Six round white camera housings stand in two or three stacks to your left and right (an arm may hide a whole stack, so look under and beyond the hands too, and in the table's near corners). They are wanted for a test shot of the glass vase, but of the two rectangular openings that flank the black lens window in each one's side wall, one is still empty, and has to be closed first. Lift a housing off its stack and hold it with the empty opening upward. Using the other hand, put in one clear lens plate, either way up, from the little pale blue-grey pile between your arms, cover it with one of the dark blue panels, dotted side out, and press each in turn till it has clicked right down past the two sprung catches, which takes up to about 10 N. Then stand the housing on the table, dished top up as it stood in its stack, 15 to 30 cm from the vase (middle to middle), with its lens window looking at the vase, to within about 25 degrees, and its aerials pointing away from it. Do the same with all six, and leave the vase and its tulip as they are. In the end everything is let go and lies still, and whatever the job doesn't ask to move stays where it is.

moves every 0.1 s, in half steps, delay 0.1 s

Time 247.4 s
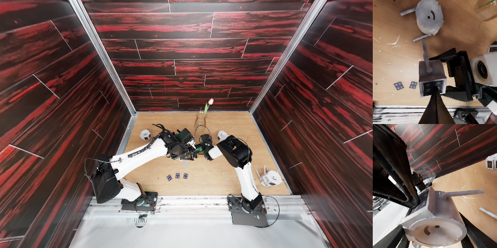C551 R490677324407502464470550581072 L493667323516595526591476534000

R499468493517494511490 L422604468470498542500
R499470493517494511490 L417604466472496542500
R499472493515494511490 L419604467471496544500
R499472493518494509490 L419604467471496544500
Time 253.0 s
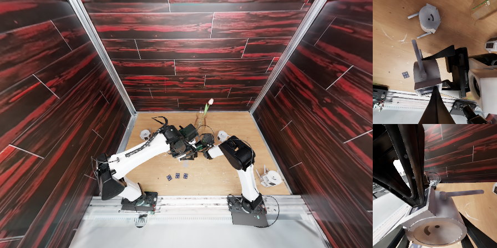C551 R490666320410498456457525587072 L494655320509597522592484535000

R501550518469510481490 L493526506484504502500
R503540514475508483490 L501524503488506504500
R503526508481504488490 L504522502490506503500
R502516501488500493490 L504518500492506503500
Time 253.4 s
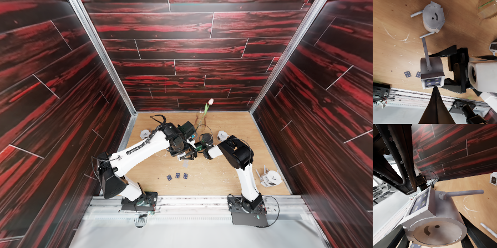C551 R490671323408500460463537585072 L493656321509598517592485536000

R502510496493498495490 L504516500495504502500
R502506494 L504516502495502502500
R502502494 L504516502495502502500
R502498494 L501514503
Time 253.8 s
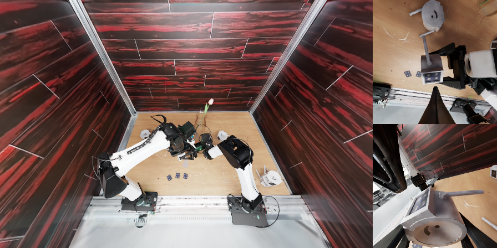C551 R490673323408501461465543583072 L493657321509598516592486535000

R502494496505498504490 L501510503
R502494496505498504490
R501494498
hold
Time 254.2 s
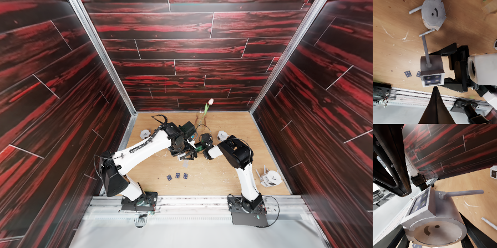C551 R490672323408500461464541584072 L493658321508599515593487535000

hold
hold
hold
hold
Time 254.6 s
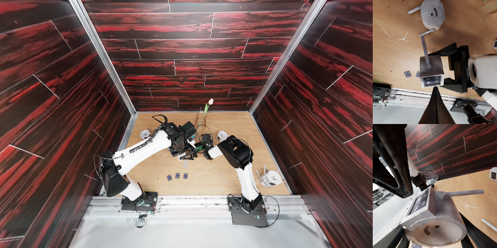C551 R490672323408500461464540584072 L493658321509599515593487535000

hold
hold
hold
L497506501
L495510507
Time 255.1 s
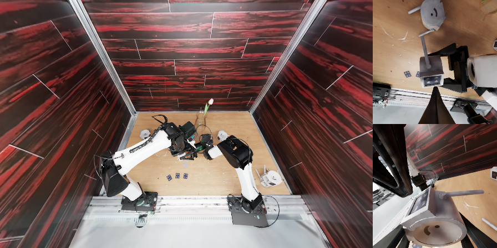C551 R490672323408500460464540584072 L493658321509599515593487535000

L494512508
L496510509
L499508508
L500508506
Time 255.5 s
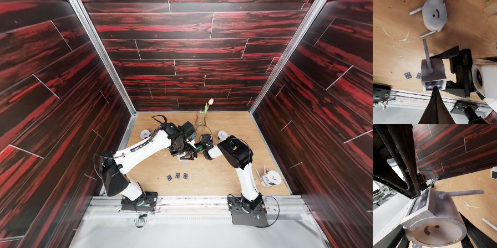C551 R490672323408500460464540584072 L492660322508599515593487536000

L500506504
hold
hold
hold
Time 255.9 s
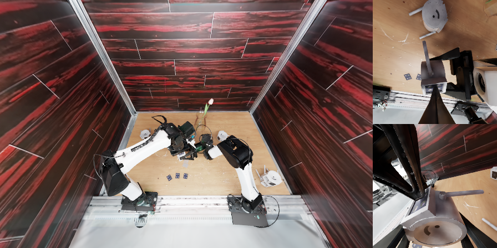C551 R490672323408500460464540584072 L492661323508599515593487535000

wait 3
L501500498501502503500
L501500498503502503500
L500504500
L500504500
L499508502
L500508504
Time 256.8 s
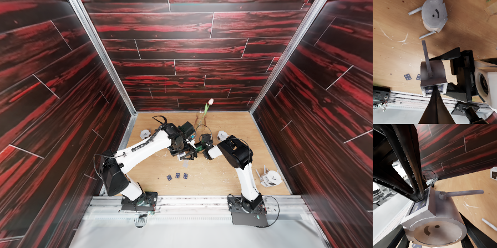C551 R490672323408500460464540584072 L492662323508599515593487535000

L500510504
L500512506
R500496500 L500518506
R499492497 L500522506501502498500
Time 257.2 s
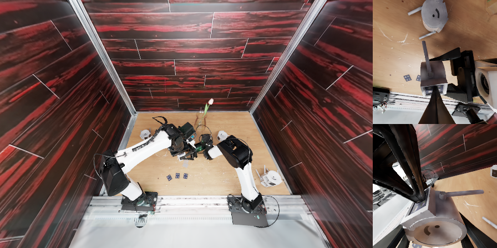C551 R490674323408500460464543583072 L492663323508599515593487535000

R499490497 L500532506495502496500
R499484497507500503490 L497540507490502494500
R499480497510500506490 L497546507487502495500
R499474497514500508490 L494552504484502496500
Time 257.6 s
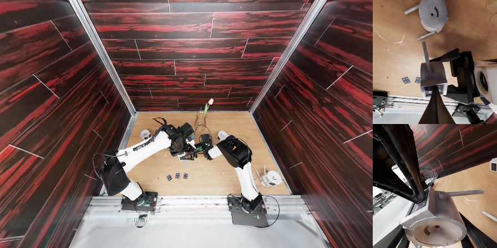C551 R490676324407502462468549581072 L492666325512598513593484534000

R498470495517498511490 L491558501483502499500
R497468492519496512490 L489564500480502501500
R497464492521494513490 L488560497483502504500
R497462492523492514490 L486568497482502508500
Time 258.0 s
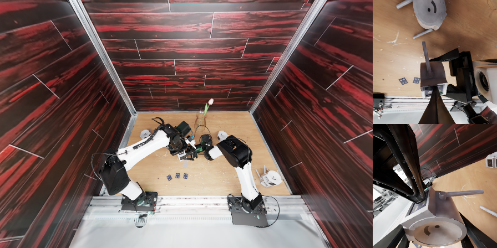C551 R491678324407502464471552580072 L492667326518598509592480533000

R497462492523492514490 L484574498481502510500
R497462492523492514490 L482578497480502511500
R497464492521492513490 L482574497484500513500
R497464492521492513490 L481578499484500513500
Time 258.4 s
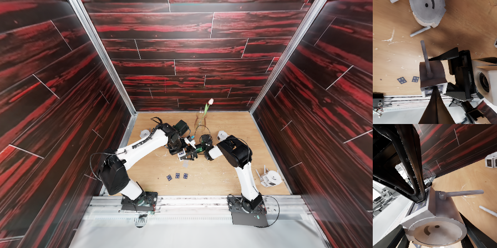C551 R491678324407502464470551581072 L493667326522597506592477533000

R497464492519492512490 L480582501483500515500
R497466492519494512490 L480586502483500515500
R496466494519494512490 L480588502484500517500
R497466492519492512490 L480588502486500518500
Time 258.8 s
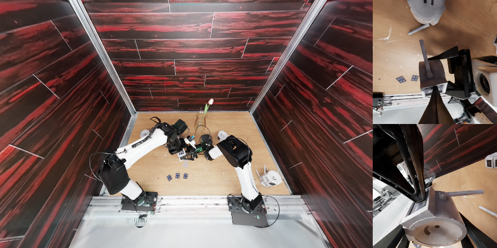C551 R491678324407502464470551581072 L493667326525597503591475533000

R497466492519494512490 L480588502487500521500
R497466492519494512490 L480588502489500521500
R497466492519492512490 L480588502489500521500
R497466492519492512490 L478588502489500521500
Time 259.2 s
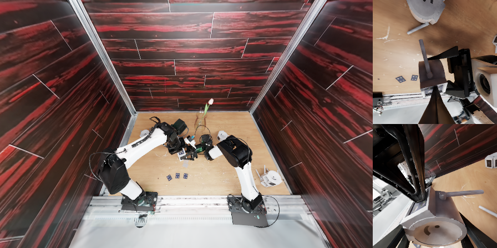C551 R491678324407502464470551581072 L493667326526596502591475533000

R497464492519492512490 L478588502489500521500
R497464492519492512490 L478588502488500523500
R495466491519492512490 L478588502490500524500
R495466491519492512490 L478588502490500524500
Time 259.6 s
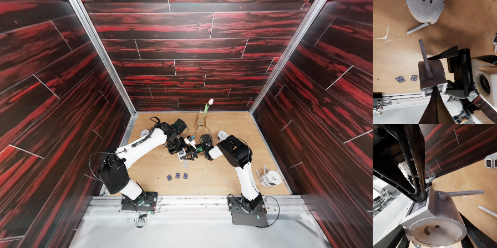C551 R491678324407502465471551581072 L493667326527596502591474532000

R495464491519492512490 L478588502490500524500
R495466491519492512490 L461590495488498530500
R495466491519492512490 L446590489485496537500
R495464491519492512490 L430592482483494543500
R495464491519492512490 L415594476482492549500
R495466491519492512490 L402594471480492554500
R497464492519494512490 L388594467478490560500
R498464495519494512490 L391594471478490560500
R499464497519494512490 L393594471478490560500
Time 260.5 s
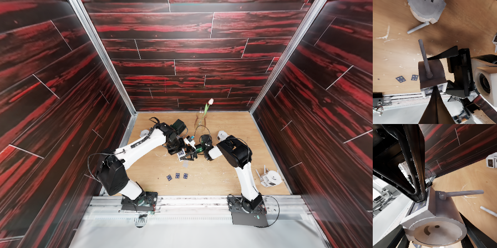C551 R490678324407502464470551581072 L492667325527596502591474532000

R501464498519494512490 L393594471478490560500
R501464498519494512490 L393594471478490560500
R501464498519494512490 L382594467477490566500
R501464498519494512490 L382594467477490566500
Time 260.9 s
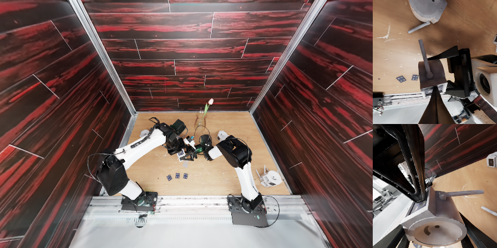C551 R490678323407502464470552580072 L492668325527596502591474533000

R501462498521494513490 L384592468478490564500
R502462501521494513490 L384592468478490564500
R502462501521496513490 L385592470478490564500
R504460502521496513490 L385590470478490564500
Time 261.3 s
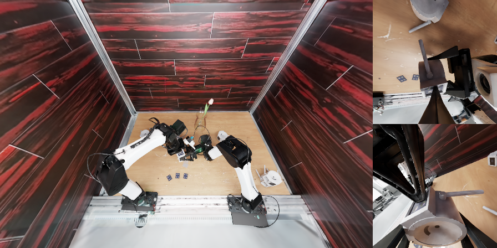C551 R490678323407503463470552580072 L491668324527596501591475533000

R504460502520496515490 L387590471478490564500
R504460502520496515490 L387590471478490564500
R504460502521496513490 L387590471478490564500
R504460502523496514490 L387590471478490564500
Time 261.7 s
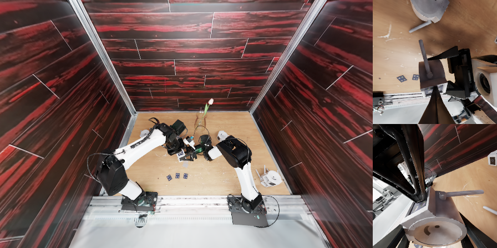C551 R490678323407503463470553579072 L491668324526596501591475533000

R504460502522496515490 L387590471478490564500
R504460502522496515490 L387590471478490564500
R506460502522496515490 L387590471478490564500
R505460504523496514490 L387590471478490564500
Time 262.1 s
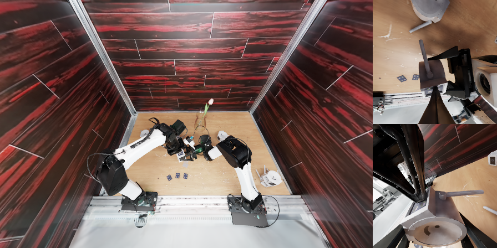C551 R490678323407503463470553579072 L491668324526596501591475533000

R506460502523496514490 L500500500500500500500
R506460502522496515490
R506460502522496515490 L494508498
R502470505513498510490 L489522500496498509500
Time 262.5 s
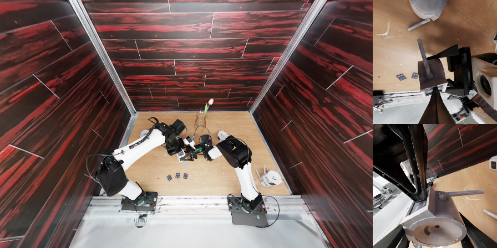C551 R490675323408501461465544583072 L492665323530595501590471533000

R500484504 L484534502496498516500
R497494503 L480542502494496519500
R494498504494504498490 L477544504495496522500
R494500504494504498490 L475544503495496522500
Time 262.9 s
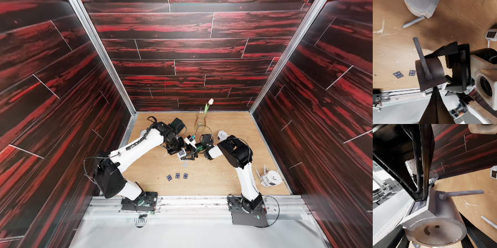C551 R491673323408500460463540584072 L493662323533594500589469532000

R494502504494504498490 L475544503495496522500
R494502504494504498490 L475544503495496522500
R494504504496504498490 L475542503496496520500
R494504504 L476540505496496520500
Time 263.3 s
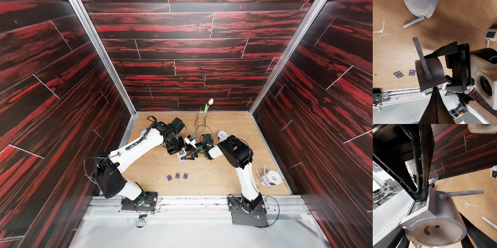C551 R491673323408500460463541584072 L493662323533594500589469532000

R496504505 L477540504496496520500
R496504505 L477538504496496520500
R497506507 L476540505498496521500
R498506506 L478540506498496521500
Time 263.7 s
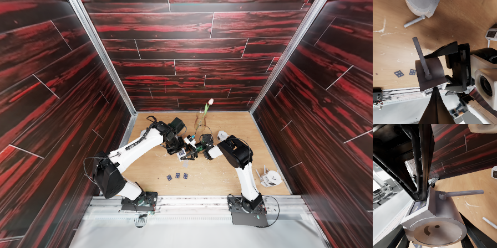C551 R491672322409500459463541583072 L493662323533595500589469532000

R500506506 L478540506499496519500
R498506506 L478540506499496519500
R500506506 L480538502495494533500
R500506504 L482538497494492547500
R501506503 L483538495492488557500
R502508501 L481538488489488563500
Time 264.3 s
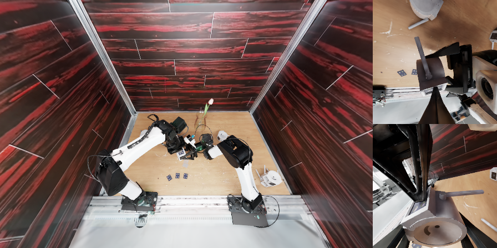C551 R490672323408500460463540584072 L493662323521598500592480534000

R502508501 L467536480487486557500
R502508501 L450534473483486553500
R502508501 L441532469481486546500
R505508504 L437530468479488546500
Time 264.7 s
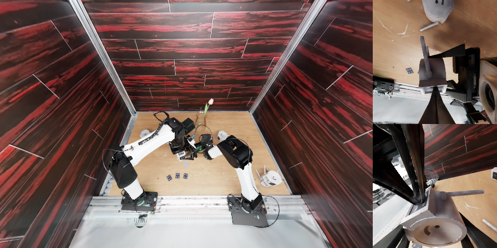C551 R489672322409500459462540584072 L492662322505600498593496538000

R508508507 L436530467481490546500
R510508508 L439530471483492543500
R510508508 L433528468482492544500
R510508508 L428528464479492546500
